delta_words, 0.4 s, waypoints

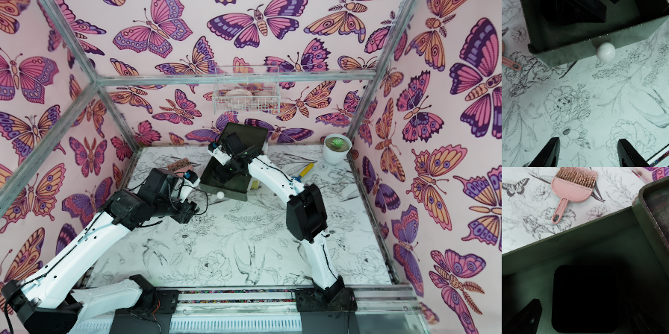R -129 716 559, -50 78 37, 61 2 79, 77. L -214 653 366, 31 83 47, 83 0 -56, 50. Camera 895, -2 78 63, 100 2 0

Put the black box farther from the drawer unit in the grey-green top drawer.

R right 22 up 78 near 16 ccw 5 open 1 L right 0 tipaway 0
